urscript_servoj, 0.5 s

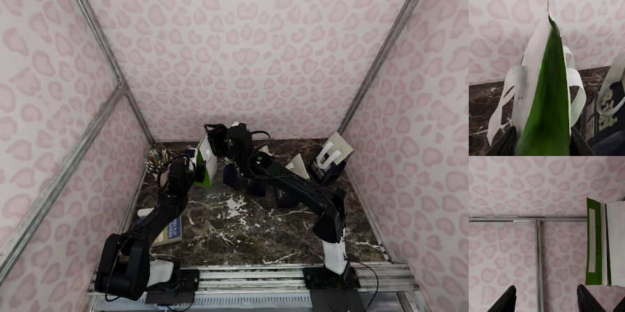R joints 50 115 115 -6 12 87, 418 152 390, 76 63 -11, -6 -11 -99, 53. L joints -11 75 40 20 5 1, 415 213 217, 93 -26 -27, -26 -96 2, 47. Camera -110 57 893, 64 0 -77, -1 -100 -1
servoj([0.8768, 2.0022, 2.0008, -0.0972, 0.2062, 1.5180]) # right
rq_move(103) # right
servoj([-0.1849, 1.3143, 0.7036, 0.3448, 0.0795, 0.0115]) # left
rq_move(119) # left

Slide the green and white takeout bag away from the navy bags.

servoj([0.8726, 1.8384, 1.7317, 0.0250, 0.2517, 1.5197]) # right
rq_move(102) # right
servoj([-0.0806, 1.6133, 0.8681, 0.5474, 0.2013, 0.0403]) # left
rq_move(149) # left
